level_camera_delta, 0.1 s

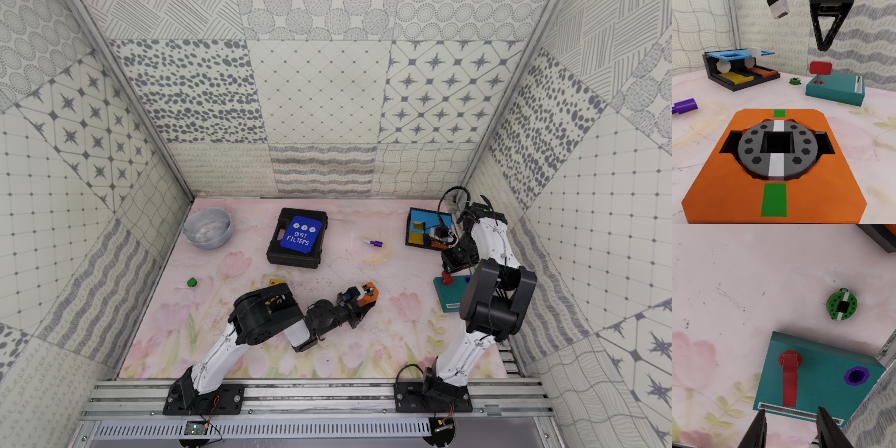R 374 770 439, -1 100 0, 94 1 34, 36. L 108 841 371, 86 10 51, 51 -2 -86, 38. Camera 878, 0 78 63, 100 -1 0

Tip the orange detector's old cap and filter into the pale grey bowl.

R500500500500500500499 L500503502500498500488
